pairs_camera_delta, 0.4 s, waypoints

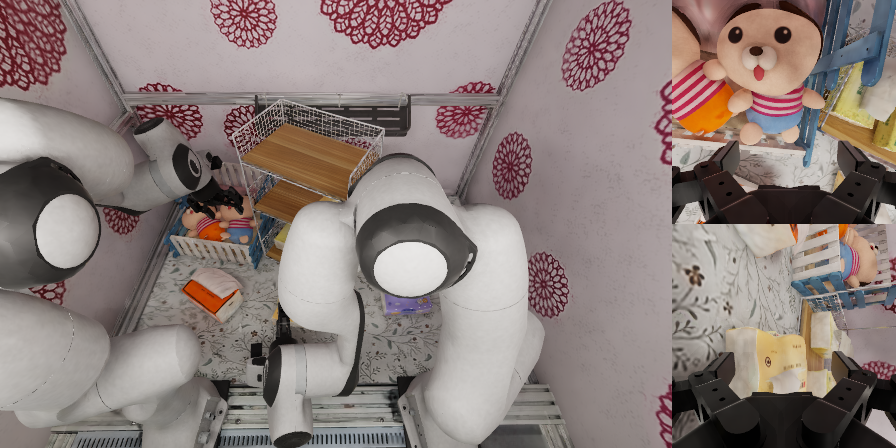R -152 260 831, -23 -40 89, 10 -92 -39, 85. L -328 -30 902, 21 55 81, 98 -15 -15, 85. Camera 878, 1 -65 -76

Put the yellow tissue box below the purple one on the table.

R: position x=+3 y=+0 z=-3 rotation rx=+0.0 ry=+0.4 rz=-0.3 | L: position x=+0 y=+0 z=+0 rotation rx=+0.0 ry=+0.0 rz=+0.1
